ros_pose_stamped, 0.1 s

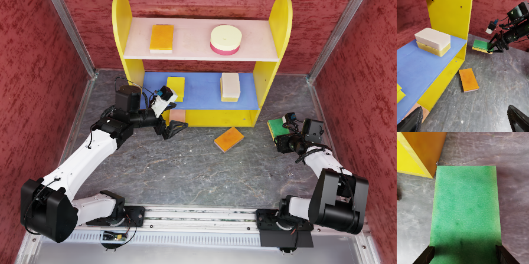R 305 -333 80, 64 12 -76, 21 -98 2, 56. L 277 84 268, 40 -83 -39, -89 -46 7, 91. Camera -191 22 923, 53 -1 -85, 2 -100 2
right_pose: {position: {x: 0.3052, y: -0.3331, z: 0.0798}, orientation: {x: -0.933, y: -0.104, z: -0.344, w: 0.026}}
right_gripper: {position: 0.0564}
left_pose: {position: {x: 0.2769, y: 0.0837, z: 0.2678}, orientation: {x: 0.722, y: -0.416, z: 0.456, w: 0.314}}
left_gripper: {position: 0.0908}

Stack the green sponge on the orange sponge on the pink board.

right_pose: {position: {x: 0.2793, y: -0.2918, z: 0.0840}, orientation: {x: -0.930, y: -0.212, z: -0.289, w: 0.082}}
right_gripper: {position: 0.0462}
left_pose: {position: {x: 0.2755, y: 0.0520, z: 0.2493}, orientation: {x: 0.622, y: -0.502, z: 0.466, w: 0.379}}
left_gripper: {position: 0.0914}
